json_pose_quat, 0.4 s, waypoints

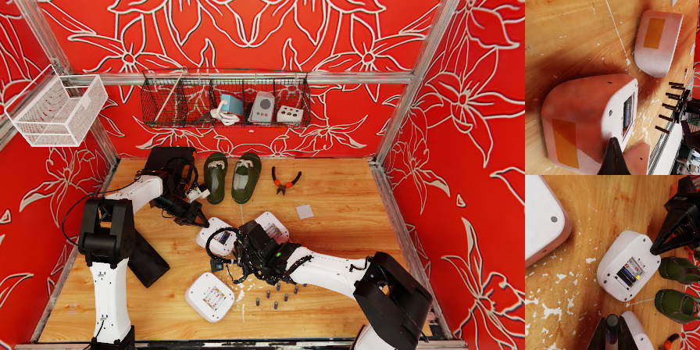R 269 30 106, 45 54 -71, 76 18 62, 9. L 386 144 67, -14 -70 -70, -31 -64 71, 0. Camera -110 -45 873, 67 0 -75, 0 -100 0
{"right": {"position": [0.269, 0.030, 0.106], "rotation": [0.039, 0.517, 0.767, 0.378], "gripper": 0.009}, "left": {"position": [0.386, 0.144, 0.067], "rotation": [0.390, 0.905, -0.171, -0.005], "gripper": 0.000}}

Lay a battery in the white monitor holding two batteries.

{"right": {"position": [0.321, 0.070, 0.102], "rotation": [0.080, 0.330, 0.909, 0.240], "gripper": 0.000}, "left": {"position": [0.380, 0.151, 0.050], "rotation": [0.365, 0.915, -0.169, -0.023]}}
